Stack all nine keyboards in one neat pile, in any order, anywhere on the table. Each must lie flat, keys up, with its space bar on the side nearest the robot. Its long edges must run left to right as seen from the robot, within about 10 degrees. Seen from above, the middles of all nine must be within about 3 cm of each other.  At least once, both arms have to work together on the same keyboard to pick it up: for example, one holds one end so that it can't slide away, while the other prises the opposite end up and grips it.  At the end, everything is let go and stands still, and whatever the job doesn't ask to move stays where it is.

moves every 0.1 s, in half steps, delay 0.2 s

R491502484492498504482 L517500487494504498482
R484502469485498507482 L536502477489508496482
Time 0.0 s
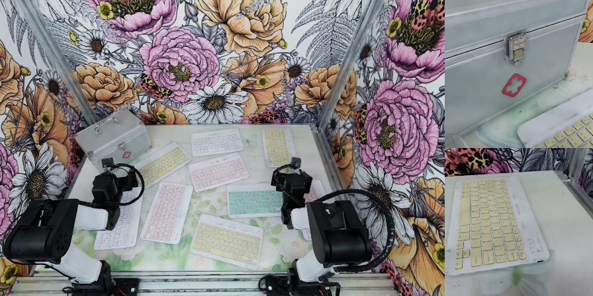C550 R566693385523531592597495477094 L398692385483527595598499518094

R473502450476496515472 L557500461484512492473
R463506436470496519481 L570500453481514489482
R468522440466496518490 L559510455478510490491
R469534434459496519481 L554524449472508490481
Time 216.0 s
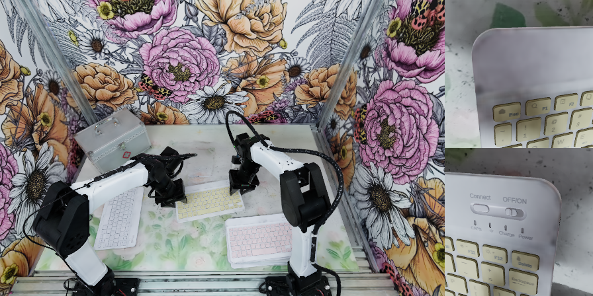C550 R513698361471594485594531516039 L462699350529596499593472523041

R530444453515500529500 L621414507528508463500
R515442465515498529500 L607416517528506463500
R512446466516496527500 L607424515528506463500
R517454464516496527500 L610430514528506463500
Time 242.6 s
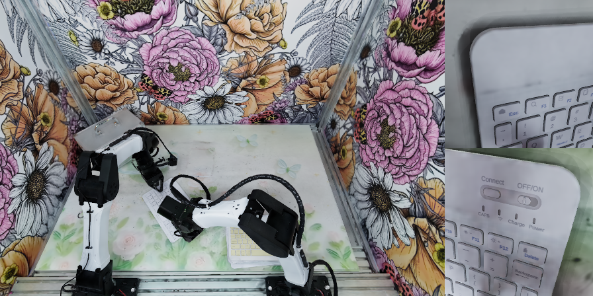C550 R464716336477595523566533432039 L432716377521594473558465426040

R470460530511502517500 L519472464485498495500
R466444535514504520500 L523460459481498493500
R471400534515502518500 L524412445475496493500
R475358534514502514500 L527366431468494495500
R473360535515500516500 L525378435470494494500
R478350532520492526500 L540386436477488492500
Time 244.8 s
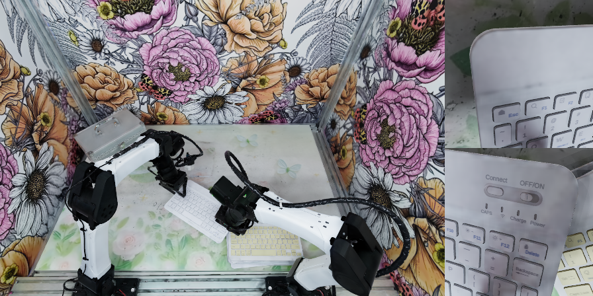C550 R503694330476596513587527458039 L460696359526594476581466453041

R506446500520460533500 L597442460506478472500
R506450500522458533500 L598440465506478470500
R510456501522456533500 L599442466506476470500
R522460497520456533500 L610442459509476469500
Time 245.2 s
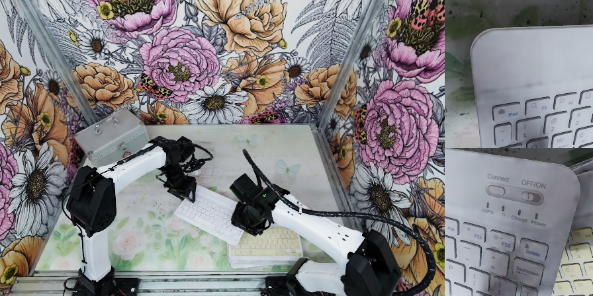C550 R515694328474596509590527467039 L469696353527594479586467461041

R510460497520460533500 L599440466509480469500
R510462497520458533500 L599438467509480469500
R514466497520458533500 L603438469511480468500
R522468497518460532500 L608440466513482469500
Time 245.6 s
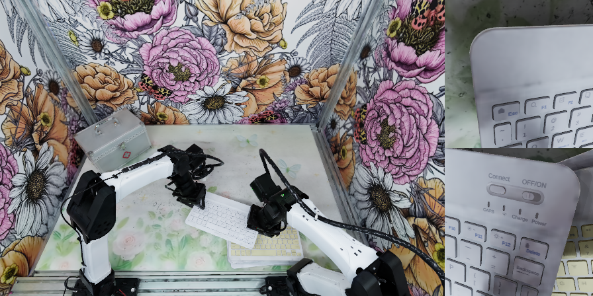C550 R526695326473596506593528476039 L478697346528594481589467469041

R526472492519460530500 L613438464513482469500
R529474491517460529500 L613436468515480469500
R504472495519464530500 L593436484516484467500
R500474494517466529500 L591436490518484468500
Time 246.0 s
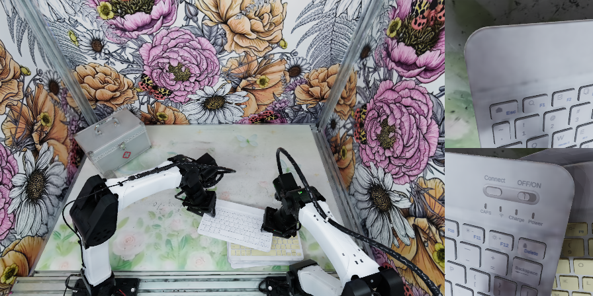C550 R539696324471596502594529481039 L489698338530594482591466476041

R499476491517468529500 L590436492518482468500
R508478490513472530500 L601432491518482466500
R509480486511474527500 L603432490518484466500
R505478485511472527500 L599432495518482468500
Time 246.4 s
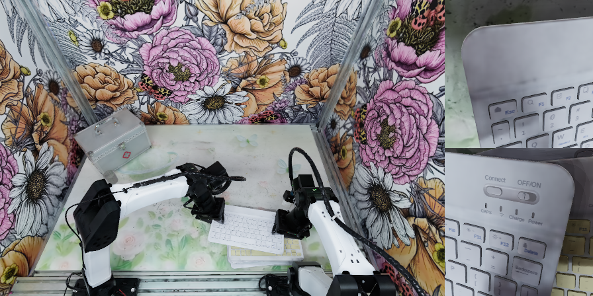C550 R548696323470595500595530487039 L496698332531594484592466481041

R503476486512472526500 L599432502518480468500
R502474488512474526500 L600434504518480468500
R502472488513476524500 L602438507518480468500
R506468494513480522500 L606436506518482466500
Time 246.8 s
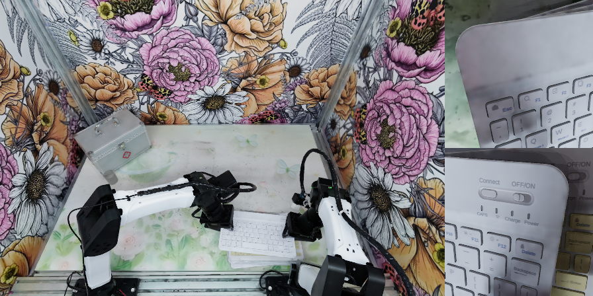C550 R555698321467594496594533493039 L503697326532594487593466487041

R508468496514482520500 L612432508519484464500
R494488498510488519500 L593456514518488466500
R479506494508492518500 L572482519518492468500
R468504495507494517500 L559482525515494469500
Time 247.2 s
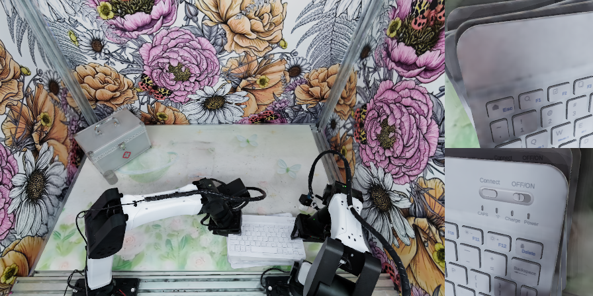C550 R562698320465594495594535497039 L510698323532594490594467491041

R472504496508496513500 L546482527515496476500
R482498504510498508500 L537476528516494480500
R483498505511498506500 L531474526515494482500
R484498503510498508500 L527478525514494484500
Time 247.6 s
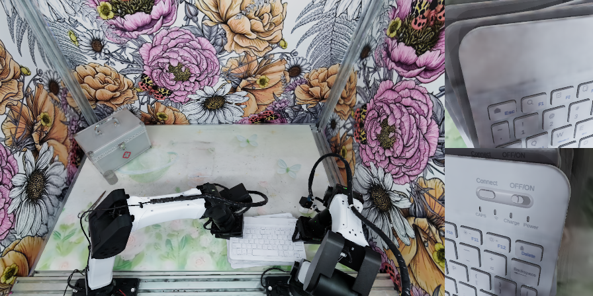C550 R562702320465594494594535499039 L510702323531594490594468492041

R486496503509498505500 L522480523514494486500
R486494503509498505500 L518482521512494490500
R490494505509498503500 L510486520511494493500
R492494504508498501500 L506488519510494495500
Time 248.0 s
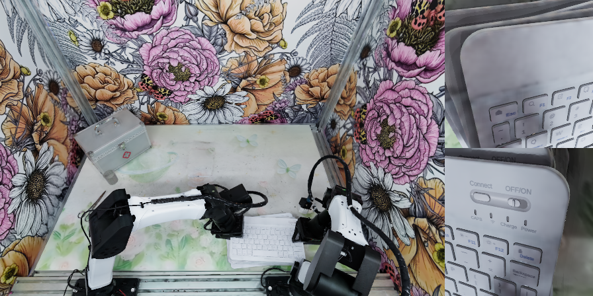C550 R562703320466594494594534499039 L510703323532594491594467492041

R494494504508498501500 L501490520510494497500
R499492504508498501500 L495486520510494497500
R503488503508498501500 L491484520510494497500
R505486504508498501500 L485482518510494497500
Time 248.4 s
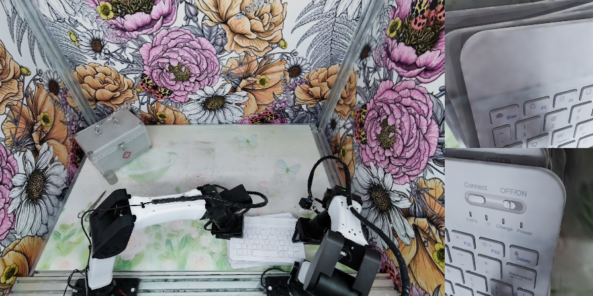C550 R563704320467594494594533499039 L510704323532594491594468492041

R509484505510496501500 L483478517510494497500
R504482506510496501500 L483478517510494497500
R499482508512496502500 L487478519510494497500
R496480511512496502500 L487478519509494499500
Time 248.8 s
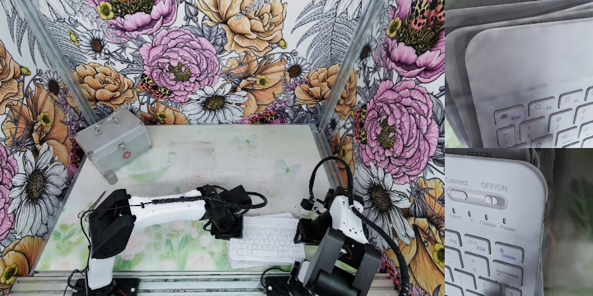C550 R564705319467594494594533498039 L510704323532594491594467492041

R494480511512496502500 L487478519509494499500
R494480511512496502500 L487478519509494499500
R494480511512498502500 L487478519509494499500
R495482509509498503500 L488478517509494499500
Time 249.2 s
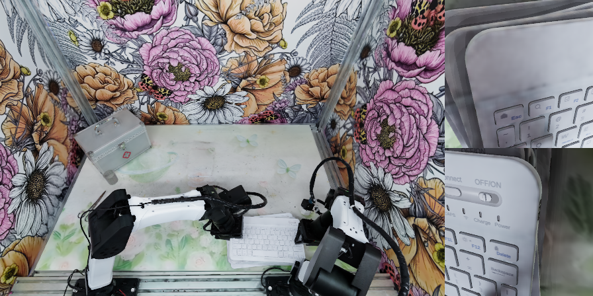C550 R565705319467594494595533500039 L509704323532594491594467492041

R494486506507500505500 L495478513510496497500
R492492504 L507474509507498492500
R493496502 L511480504505500493500
R495498502 L510490501502500494500
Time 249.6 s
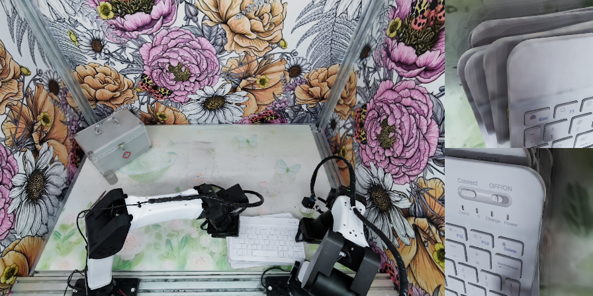C550 R565702320467594497594533502039 L506703325530595495595470493041

L511498500
L509498499
L507500498
L504500499
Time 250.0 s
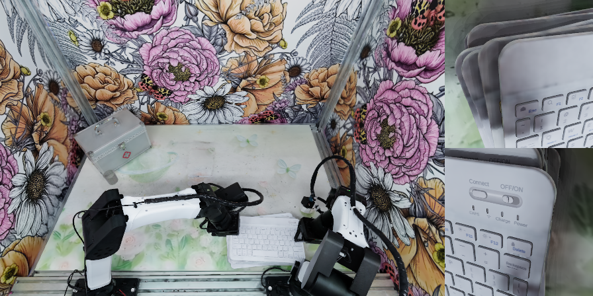C550 R564702320466594497594534502039 L507702325531595496595468493041

hold
hold
hold
R510476501501500498506 L492478497500500500505
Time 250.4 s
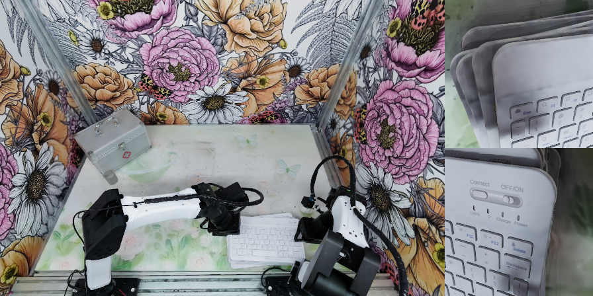C550 R564702320466594497594534502039 L507702325532595496594468493041

R517452500501500498506 L484454498500500500505
R534418499501500498533 L465416498500500500532
R546402491496498501530 L452384498500502500530
R553402483493496502534 L438376501501500498534
R554414475488492504520 L426390499499502502520
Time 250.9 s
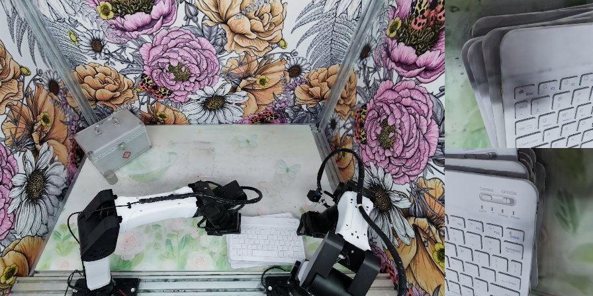C550 R570690324468595504595532500074 L504693325533594497594467494074

R530452470485490505510 L439438493496504505510
R506480470485488505500 L461476490495506509500
R488500468485488507500 L480500491495506509500
R489504473487492508500 L490504492496506505500
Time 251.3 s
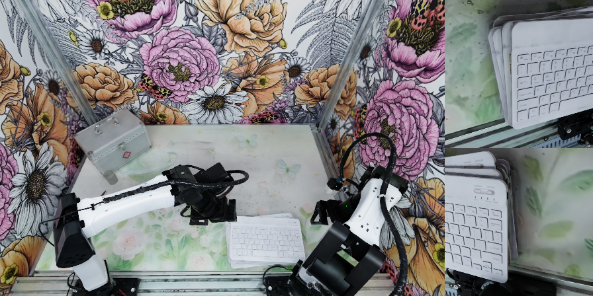C550 R578679324469595505595531500092 L496679326535594499594465495093

R491504478487494506500 L495502496497506503500
R492504480488494504500 L497500497497504501500
R492504482490496505500
R492502482490498505500
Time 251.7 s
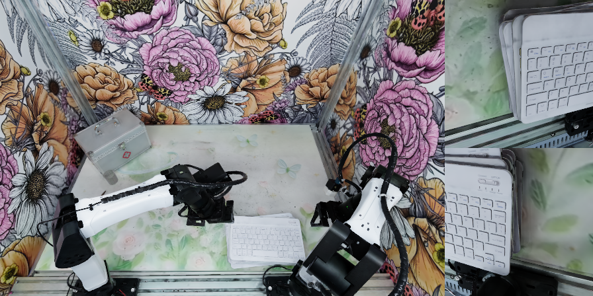C550 R578679323468595502595532502092 L495679325532595497594467494093

R491500484492500506500
R488500485494500506500
R488498487494500506500
R488498487494500506500
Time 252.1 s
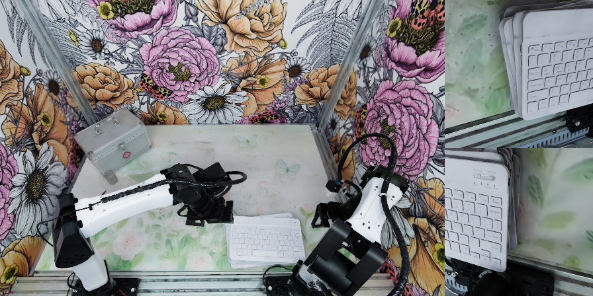C550 R578680322469595500595531503092 L495679325533594497594467493093

R488498487494500506500
R488498487494500506500
R487498489494500506500
R487496489496500505500
R489496490496502505500
R489496490496502505500
R489496490496500505500
R489496490496500505500
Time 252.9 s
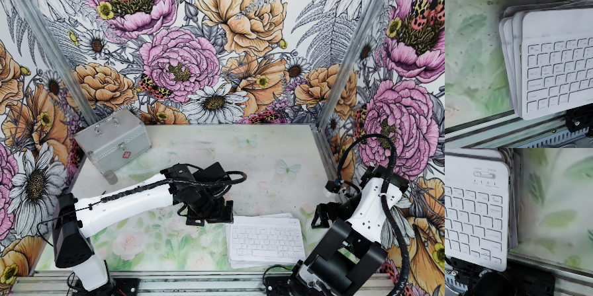C550 R578680322468595499595532503092 L495679325533594497594467493093

R489496490496500505500
R489494490496500505500
R489494490496500505500
R489494490496500505500
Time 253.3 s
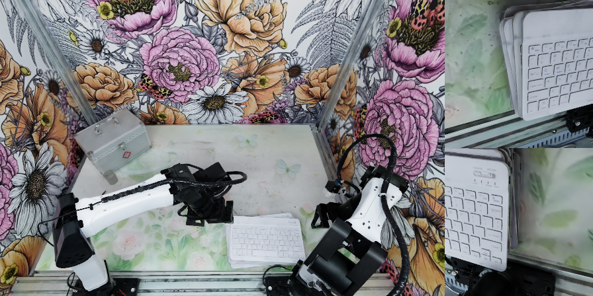C550 R578680322468595499595532503092 L495679325532595496594467493093

R488494492496500505500
R489494490496500505500
R489494490496500505500
R489494490496500505500
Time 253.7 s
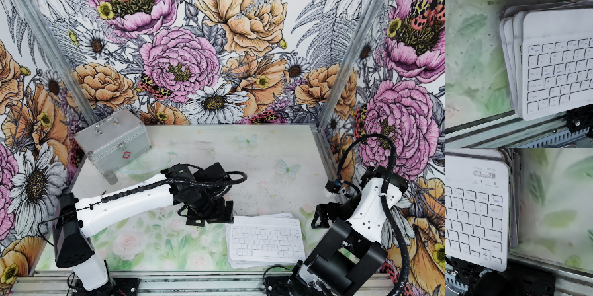C550 R578680322468595499595532503092 L495679325532595496594467493093

R489494490496500505500
R489494490496500505500
R489496490496500505500
R489496490496500505500
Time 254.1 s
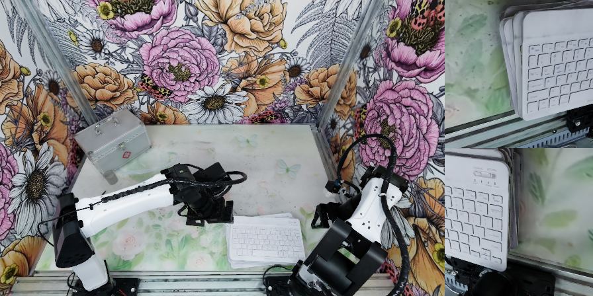C550 R578680322468595499595532503092 L495679325532595496594467493093

R488496492494500504500
R489496490494500504500
R489496490494502504500
done
